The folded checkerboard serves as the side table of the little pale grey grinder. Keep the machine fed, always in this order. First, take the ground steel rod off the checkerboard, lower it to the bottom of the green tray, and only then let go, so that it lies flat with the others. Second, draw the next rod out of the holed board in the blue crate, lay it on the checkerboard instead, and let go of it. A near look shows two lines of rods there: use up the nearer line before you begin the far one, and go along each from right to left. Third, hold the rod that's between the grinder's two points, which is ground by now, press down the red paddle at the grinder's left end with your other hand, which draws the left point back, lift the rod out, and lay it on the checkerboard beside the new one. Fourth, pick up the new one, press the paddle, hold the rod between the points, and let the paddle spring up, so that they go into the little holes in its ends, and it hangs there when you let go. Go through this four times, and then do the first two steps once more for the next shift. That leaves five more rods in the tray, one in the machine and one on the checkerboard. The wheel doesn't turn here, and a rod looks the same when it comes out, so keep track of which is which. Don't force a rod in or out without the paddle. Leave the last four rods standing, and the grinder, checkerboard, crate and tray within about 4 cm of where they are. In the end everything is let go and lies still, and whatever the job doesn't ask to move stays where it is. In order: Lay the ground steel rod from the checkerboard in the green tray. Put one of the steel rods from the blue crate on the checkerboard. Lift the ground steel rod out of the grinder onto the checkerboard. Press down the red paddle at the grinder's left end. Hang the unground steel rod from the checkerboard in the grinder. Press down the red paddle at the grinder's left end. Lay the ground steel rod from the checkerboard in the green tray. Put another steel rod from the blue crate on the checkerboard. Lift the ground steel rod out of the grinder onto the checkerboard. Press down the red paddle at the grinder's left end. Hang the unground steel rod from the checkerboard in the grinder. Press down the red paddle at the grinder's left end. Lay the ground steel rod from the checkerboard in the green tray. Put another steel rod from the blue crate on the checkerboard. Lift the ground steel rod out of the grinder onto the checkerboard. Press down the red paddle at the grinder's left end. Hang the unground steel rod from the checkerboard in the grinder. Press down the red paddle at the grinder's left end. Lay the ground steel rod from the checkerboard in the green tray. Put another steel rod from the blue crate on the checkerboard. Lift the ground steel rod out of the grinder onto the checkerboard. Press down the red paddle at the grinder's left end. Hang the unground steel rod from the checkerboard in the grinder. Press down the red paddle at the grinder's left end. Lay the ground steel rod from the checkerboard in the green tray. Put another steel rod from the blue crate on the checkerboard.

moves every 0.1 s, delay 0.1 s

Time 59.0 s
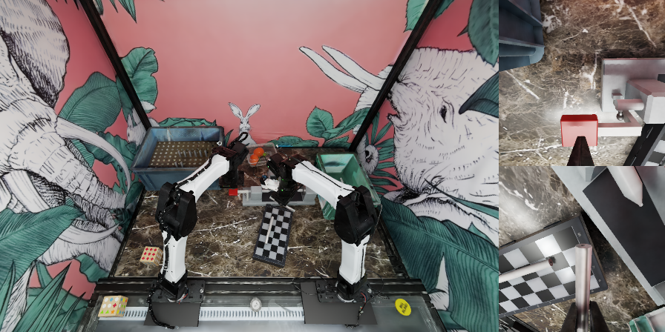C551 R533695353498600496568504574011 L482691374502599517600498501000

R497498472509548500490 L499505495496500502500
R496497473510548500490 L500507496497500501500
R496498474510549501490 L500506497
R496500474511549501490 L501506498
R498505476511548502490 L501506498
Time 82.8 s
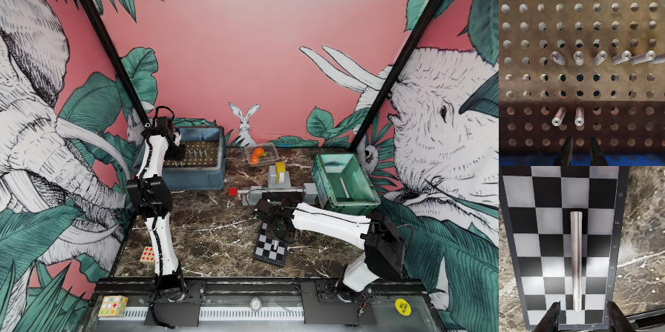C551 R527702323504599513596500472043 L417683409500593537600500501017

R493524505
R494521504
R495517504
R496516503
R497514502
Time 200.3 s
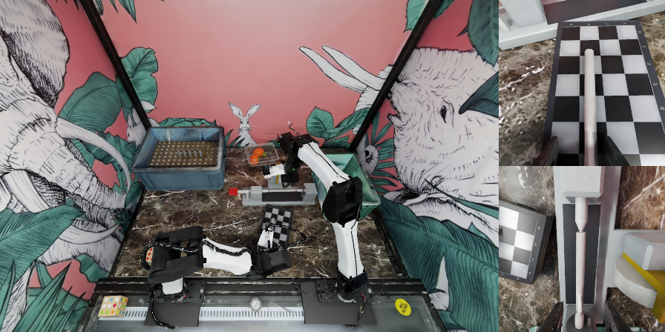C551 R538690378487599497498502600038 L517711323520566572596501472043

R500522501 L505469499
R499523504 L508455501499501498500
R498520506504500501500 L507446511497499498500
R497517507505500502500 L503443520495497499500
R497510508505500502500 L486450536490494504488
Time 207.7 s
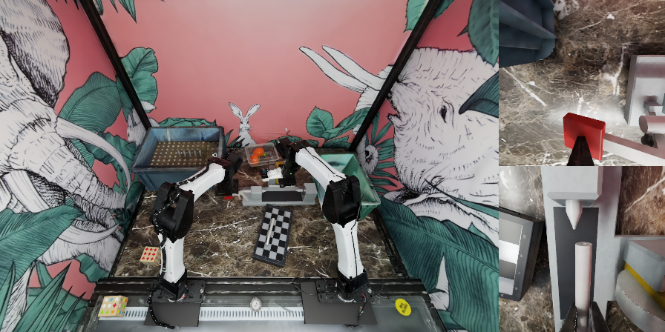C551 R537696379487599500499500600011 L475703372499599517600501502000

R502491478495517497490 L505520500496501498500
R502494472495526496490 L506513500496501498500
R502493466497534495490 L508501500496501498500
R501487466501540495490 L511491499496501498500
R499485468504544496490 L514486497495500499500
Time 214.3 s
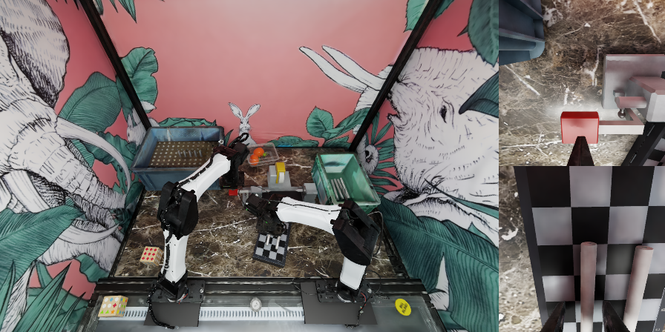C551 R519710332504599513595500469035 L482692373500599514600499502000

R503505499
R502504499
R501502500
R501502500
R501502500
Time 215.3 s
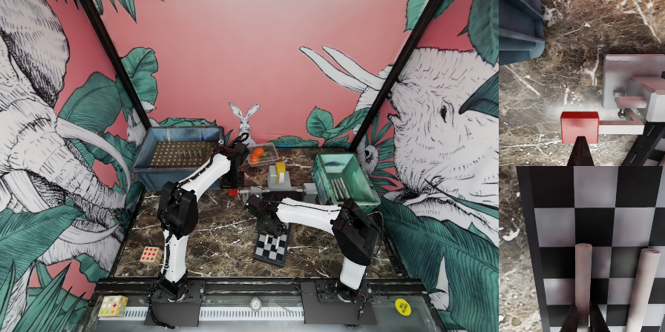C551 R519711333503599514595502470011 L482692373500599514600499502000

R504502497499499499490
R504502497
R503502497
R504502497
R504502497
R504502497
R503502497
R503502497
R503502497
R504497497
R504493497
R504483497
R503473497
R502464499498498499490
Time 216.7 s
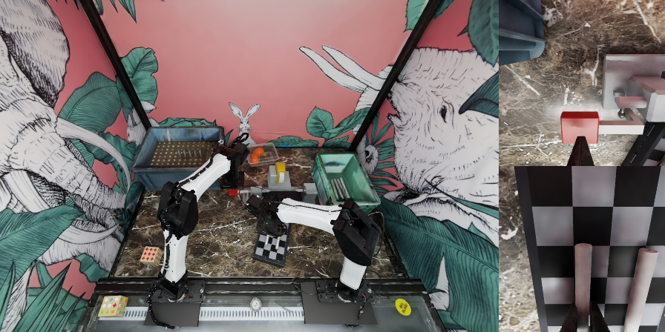C551 R520711332504599513596500471011 L482692373500599514600499502000

R498456504500495501490
R500457510499487502490
R505461514498479501490
R509465521496470501490
R509467525495463502490
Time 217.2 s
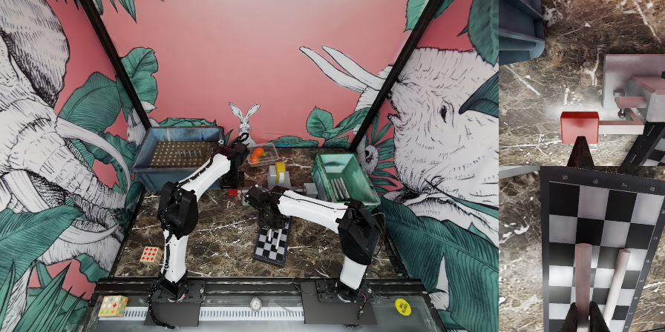C551 R522702335506599510599496484011 L482692373500599514600499502000

R508470528495458503490
R508475529494455502490
R508480529494453502490
R507483529494452502490
R507483528495452504490 L499505500
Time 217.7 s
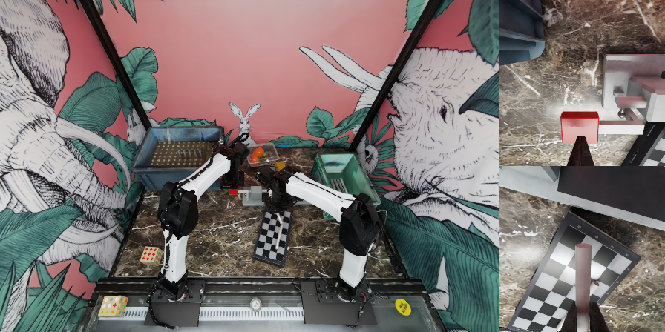C551 R527695348502600506595496530011 L482692373500599514600499502000

R506482529496452505490 L498510500
R506484530497452506490 L495518499
R505486531497452507490 L494523500
R504489531498452507490 L493523502
R503490531499452508490 L493523503503501498500
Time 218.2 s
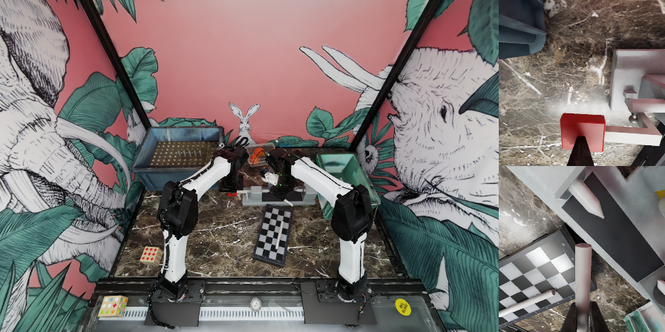C551 R533692362499600502567499575011 L480697371498599512600502502000

R503491530500452508490 L494527503
R502492530501452509490 L496530503
R500499526501457509490 L499530503
R499505521501461509490 L501530504500502497500
R496511511500471508490 L504528504500502496500
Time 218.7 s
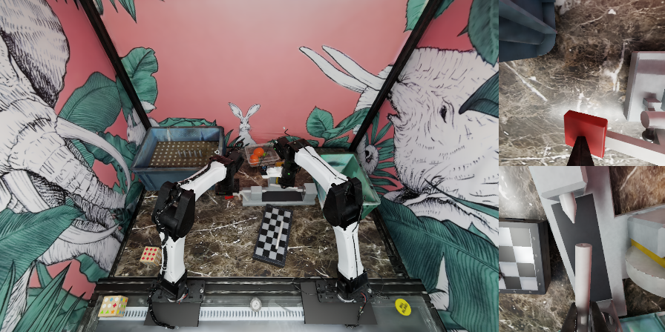C551 R538693376494600500520502598011 L475703371497599514600503503000

R493513506501480508490 L505527504500501496500
R490509504501488507490 L507525503500501496500
R490507502501493507490 L507525503499501497500
R490500504502497507490 L507525503498501497500
R490497503501498507490 L507525503498501497500
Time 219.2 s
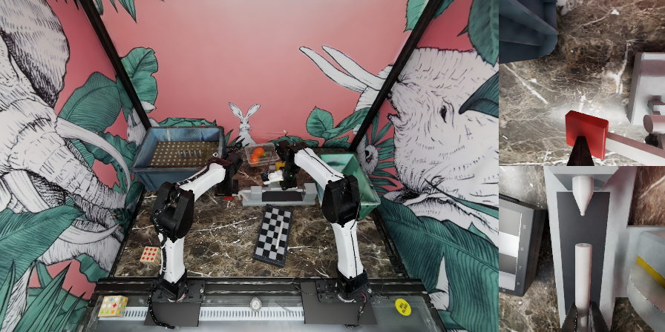C551 R539700377493600497499503600011 L475704371497599516600502503000

R491493502501499506490 L507525503498501497500
R491491502501500506490 L507525503498501497500
R491492502500500506490 L507525503498501497500
R492491501500500506490 L507525503498501497500
R493492501500500505490 L507525503498501497500
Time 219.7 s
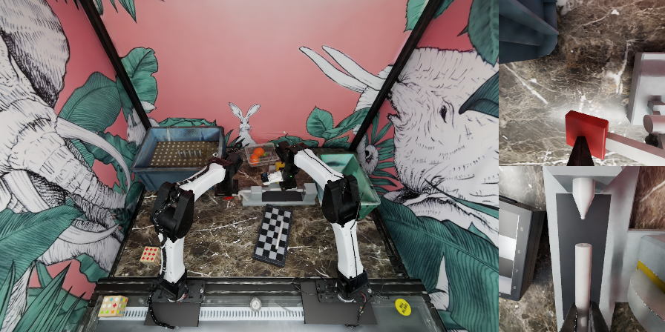C551 R539701378492600497498503600011 L475704371497599516600502503000

R495493501501500504490 L507525503498501497500
R497494501 L507525503498501497500
R499496501 L507525503498501497500
R500496501 L507525503498501497500
R500496501 L507525503498501497500
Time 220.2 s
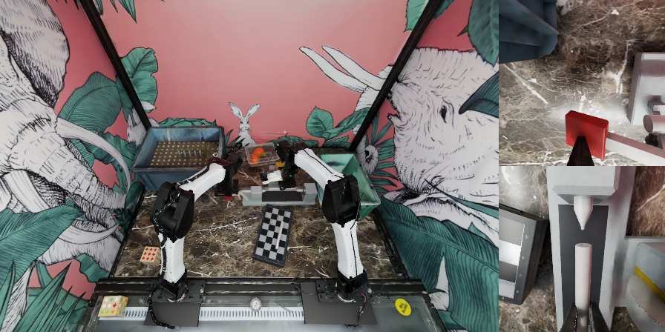C551 R537700378488599497497503600011 L475704371497599516600502503000

R500496501 L507525503498501497500
R500496501 L507525503498501497500
R500496501 L507525503498501497500
R500496501 L507525503498501497500
R500497501 L507525503498501497500
R500497501 L507525503498501497500
R500497501 L507525503498501497500
R501497501 L507525503498501497500
R501498500 L507525503498501497500
L507525503498501497500
L507525503498501497500
L507525503498501497500
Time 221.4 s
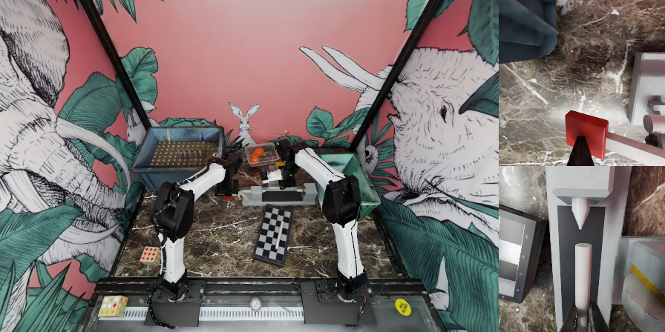C551 R537699378487599498497502600011 L475704371497599516600502503000

R501503500 L507525503498501497500
R501503500 L507525503498501497500
R501506499 L507525503498501497500
R501510499 L507525503498501497500
R501514499 L507525503498501497500
R501517499 L507525503498501497500
R501515500 L507525503498501497500
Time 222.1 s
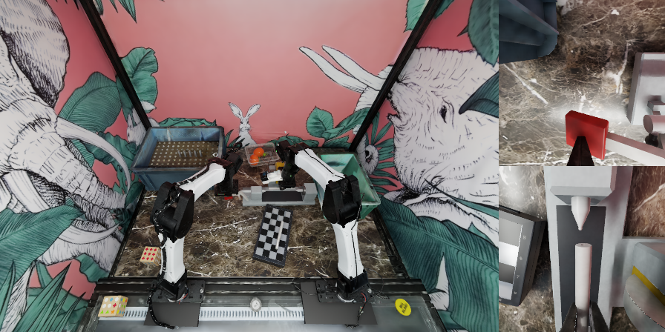C551 R537701378487599498497502600011 L475704371497599516600502503000

R501514500 L507525503498501497500
R500510500 L507525503498501497500
R501507499 L507525503498501497500
R501506499 L507525503498501497500
R501505498 L507525503498501497500
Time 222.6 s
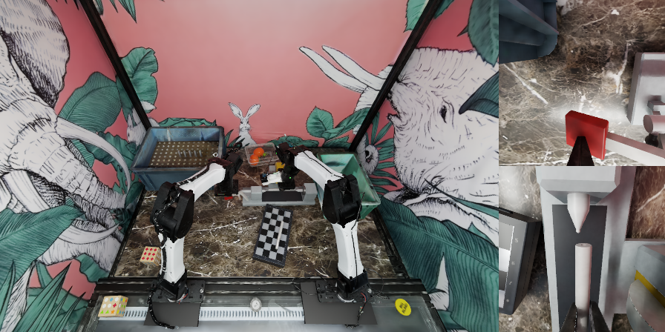C551 R537704378487599499497501600011 L475704371497599516600502503000

R501505498 L507525503498501497500
R501505497 L507525503498501497500
R501505498 L507525503498501497500
R501504498 L507525503498501497500
R501502499 L507525503498501497500
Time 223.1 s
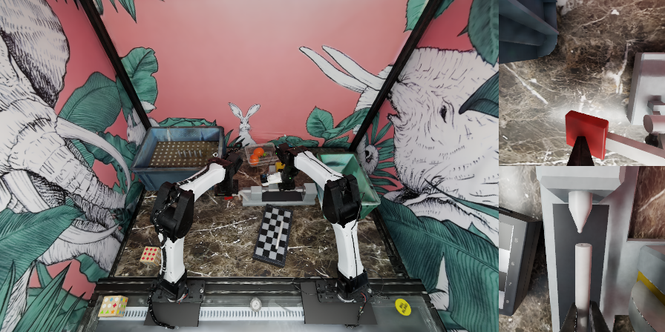C551 R537704378487599498497501600011 L475704371497599516600502503000

R501502499 L507525503498501497500
R500502500 L507525503498501497500
L507525503498501497500
L507525503498501497500
L507519503498501497500
L507514503498501497500
L508505503498501497500
L509496503498501497500
L511491503498501497500
L511491501498501498500
L511493499497501499500
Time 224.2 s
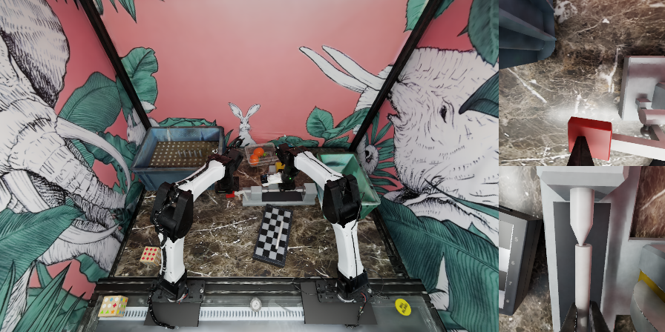C551 R538704378488599498498502600011 L476699373500599516600500502000

R498501501 L511493498497501500500
R498501502 L513489497
R498501502 L513487497
R498501502 L510488497
R498501502 L506489498
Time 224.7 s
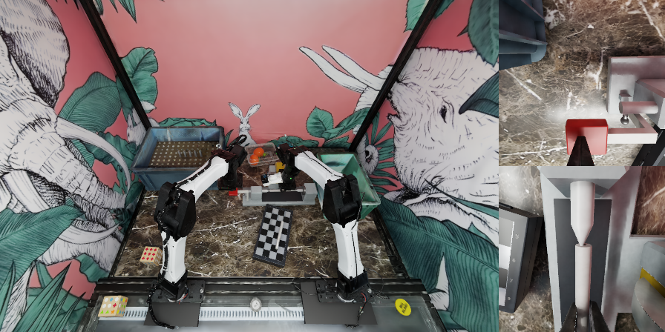C551 R538704378488599497498502600011 L481694373501599516600499500000

R499501501 L503493498
R499501501 L503496498
L503500498
L503500499
L503500500
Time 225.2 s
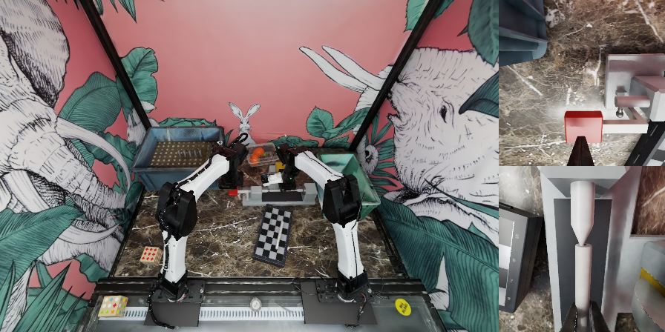C551 R538704378488599497498502600011 L481692372500599515600500501000

L503500501
L503500501
L503500501
hold
hold
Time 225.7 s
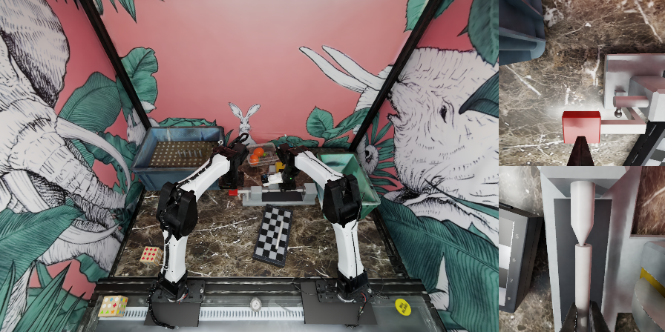C551 R538704378488599497498502600011 L482692373500599514600500501000

hold
hold
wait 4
R499501501500500500524 L500487500
R499501501500500500524 L500474500
R499501500500500500519 L497454500502500499514
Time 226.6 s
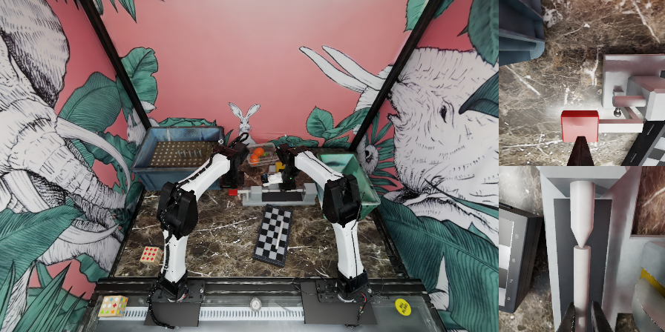C551 R537705379488599498498502600024 L482690373501599514600499501000

R502498495 L493442498504500498506
R503489492 L484442498506500498500
R503481492 L476445499508500498500
R503471493 L464456507510500498506
R503466492 L455459517514500498506
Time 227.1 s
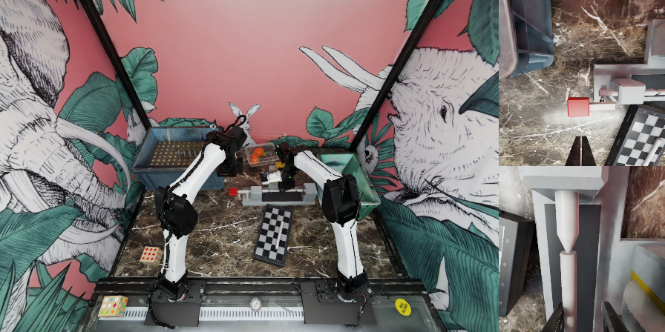C551 R537703380487599500498500600033 L481671376505597523600495502003

R503472487497506498500 L450469532518501498506
R504480479495511497500 L452479545520502498500
R503489466493523495500 L453489555521503500500
R501489459493532494500 L455493563522504501500
R500488453495539494500 L456497567523504502505
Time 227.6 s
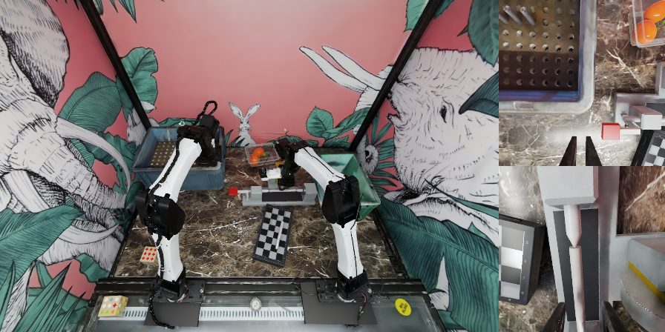C551 R536698376488599497509504600033 L460664389505592540600493505009

R500486456499544493500 L456504570522504503505
R501489458501547493500 L457514571521504505506
R501491461502549493500 L458519571521504506500
R502492462503550494506 L466522564520503506500
R502493462504551494506 L472522559520503506500
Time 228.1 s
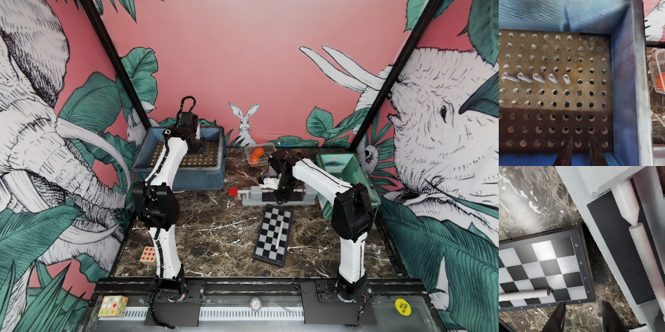C551 R532696357493600496554507584035 L442670413501582558600495504017

R502492463505551495500 L483522547516503505500
R502491463506551495500 L490522538513503503500
R502491463507551496500 L494518528510502502500
R503492463508552496500 L496514522508502502500
R504493463508552497500 L496507516507501501500
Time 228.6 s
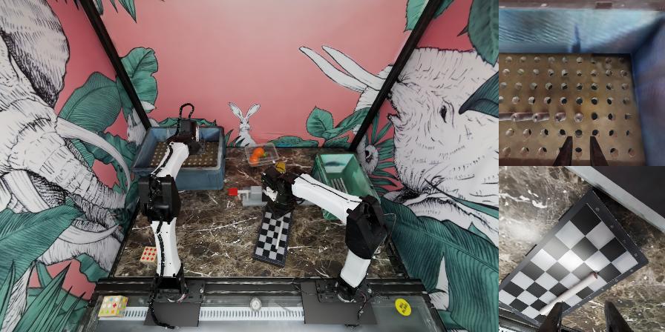C551 R529695340497600500590502544039 L437682426500575566600498502017

R504494464509552498500 L495501511506501501500
R505499468509550498505 L495499507505501501500
R506503471510549499505 L495498506504501501500
R507508481509541499500 L495499505504501501500
R508510488509534499500 L495499504503501501500
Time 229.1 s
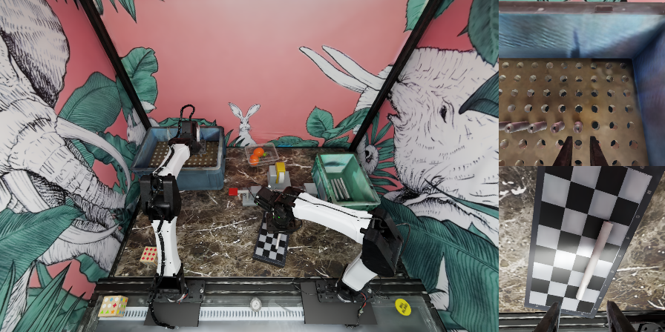C551 R526696324501600505600500493043 L437683428500573568600499502017

R508505499508523499500 L496499503503501501500
R508500504508515499500 L498497503
R508496506507509499500 L499497502
R509496505507506498500 L500496501
R511496504506504497500 L500497500
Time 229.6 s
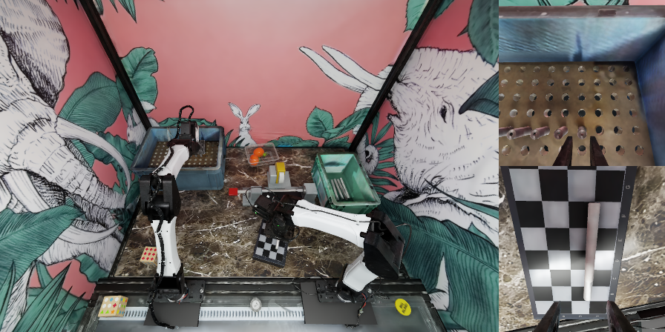C551 R526699322501600508596501471043 L436684429500571570600500501017

R511496503505503497500 L500498499
R510496502504502497500 L500498499
R507497501503501498500 L500498499
R505499500 L500498499
R504501499 L500498499
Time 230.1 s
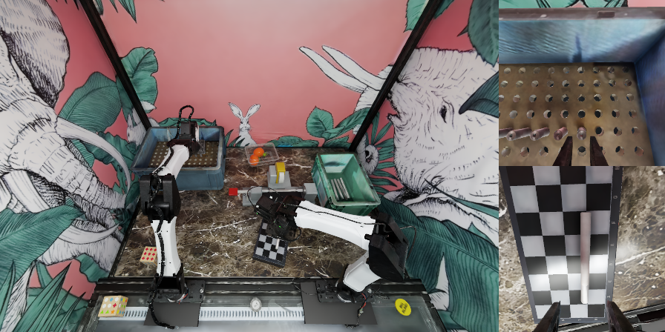C551 R528698323503599513595502468043 L436683429500571570600500501017

R502501499 L500498499
L500498499
L500498499
L500498499
L500498499
hold
L500498499
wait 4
L500498499
L500498500
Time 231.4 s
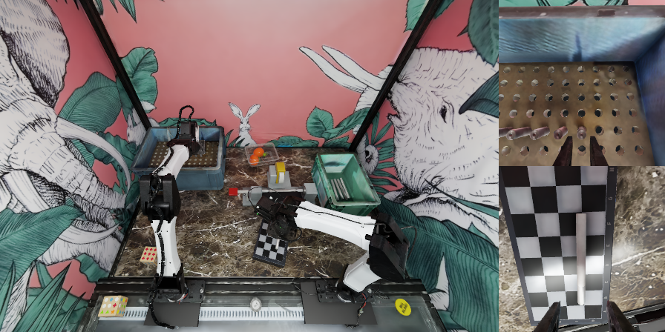C551 R528698323504599513595500468043 L436684429500572570600500501017

hold
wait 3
R499505500
R499510501
R498517502500499500500
R496521504
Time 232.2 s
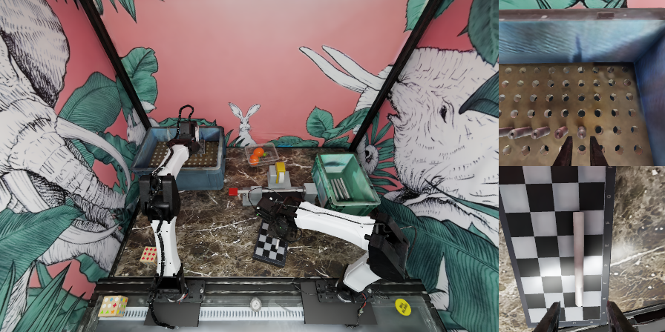C551 R529700323505599512595500468043 L436683429500571570600500501017

R495523505500498501500
R494525506
R494522505
R494519505
R495515504
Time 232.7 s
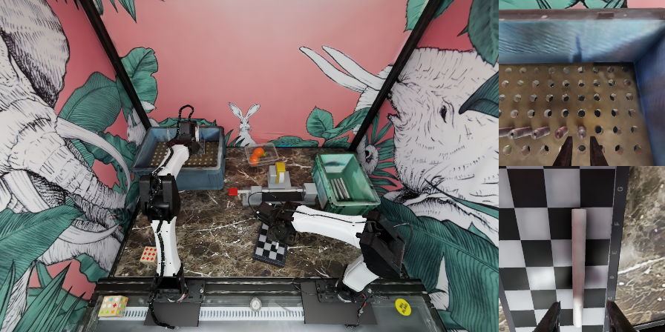C551 R529707322504599512595499470043 L436683429500571570600500501017

R496514504
R497512503
R498511503
R498508503
R498507503
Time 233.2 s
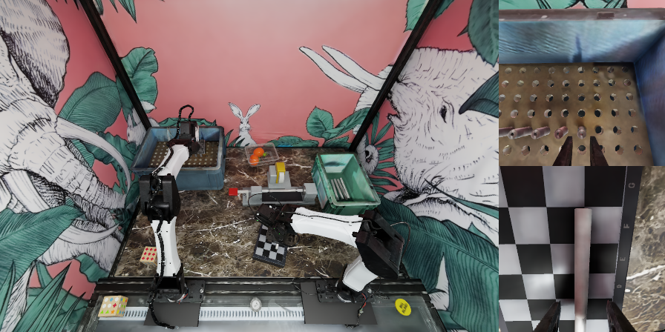C551 R528710323503599513596501470043 L436683429500571570600500501017

R498506502
R499506502
R499506502
R500505502
R500503501
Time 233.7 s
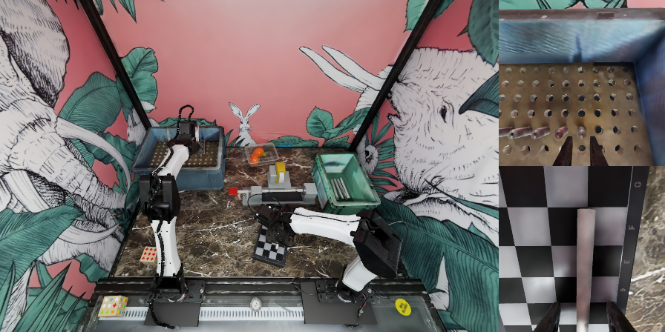C551 R528711323503599513596501471043 L436683429500571570600500501017

hold
hold
R500501501500500500460
R500501501500500500460
R501501501500500499478
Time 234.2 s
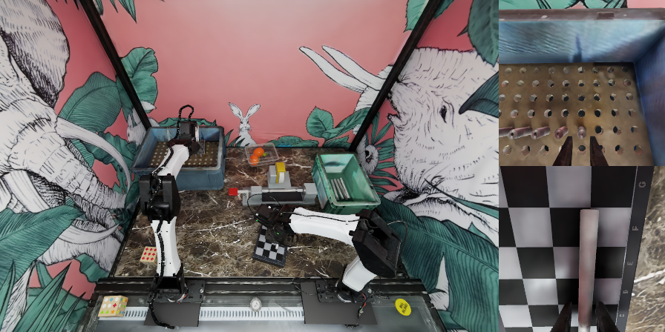C551 R528711323503599513596501471017 L436683429500571570600500501017

R502501500500500499490
R502501500500500499490
R502501500500500499490
R502501500
R502501500
R502501500
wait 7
R501496499
R501491499
R501479499
R501467499
R501452505
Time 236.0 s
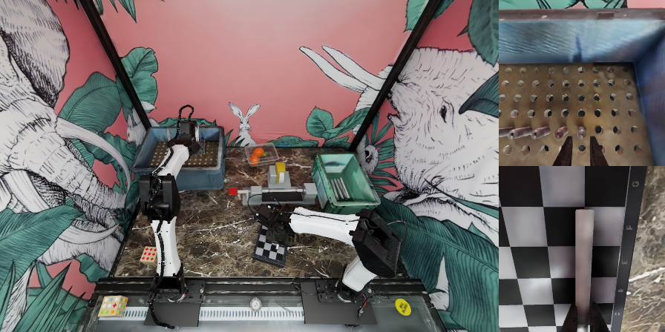C551 R529711322505599511596498471011 L436683429500571570600500501017

R500442510502499504490
R514439519501498505490
R527441525499496505490
R541445533497494506490
R546448536497490507490
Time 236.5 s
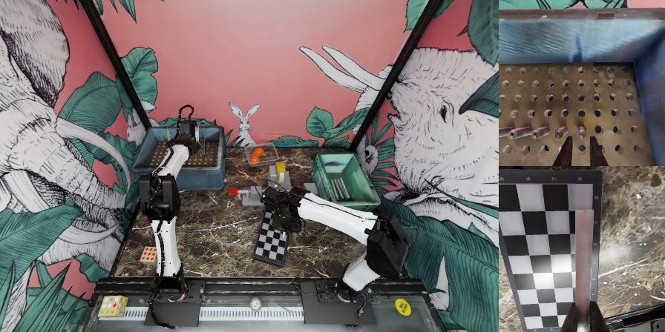C551 R536696330506599509595497469011 L436683429500571570600500501017

R548450538497487508490
R546449539499485510490
R545452541500484510490
R544458542501483510490
R544469542501482510490
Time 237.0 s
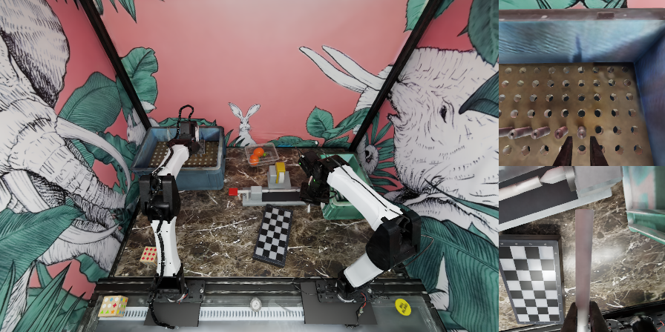C551 R560680349500600505596501473011 L436683429500571570600500501017

R544474542503482510490
R546479544506483510490
R546482547510483510490
R548486549513484509490
R549488550515484508490
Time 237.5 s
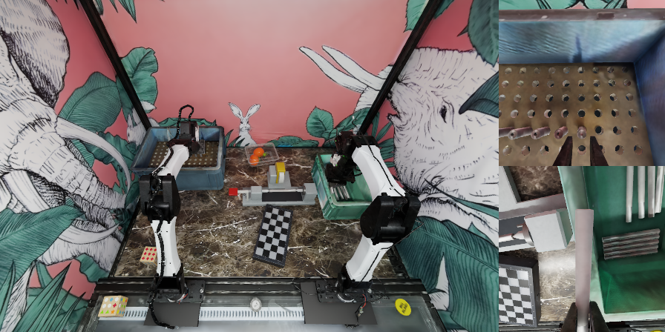C551 R585677367493600504598508484011 L436683429500571570600500501017

R543497548513485508490
R537505546511486507490
R520522535509488507490
R507534526508490506490
R495541518508493505490
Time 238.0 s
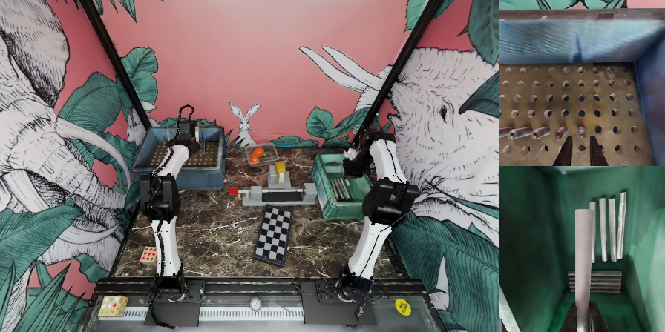C551 R606686381486599506599514495011 L436683429500571570600500501017

R490545519509495504490
R488542522510497503490 L500503500
R489537525511498503490 L500505501
R488527527513499502490 L501509502
R486521526513499502490 L500512503
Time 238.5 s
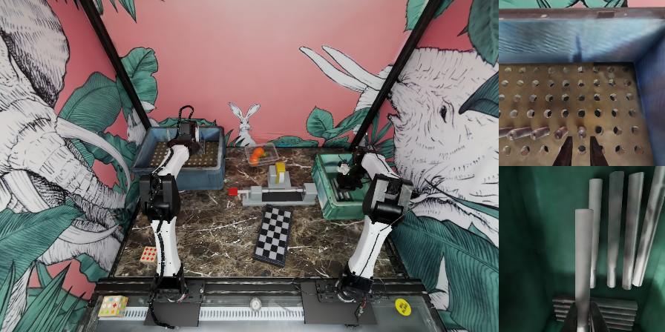C551 R606709379484599501599516498011 L436683429500571570600500501017

R485513524512499503490 L500517503
R486508525511499503490 L500520504
R487505523510500503490 L500522504
R488504520509500503490 L500523505
R489503518508500503490 L500524505
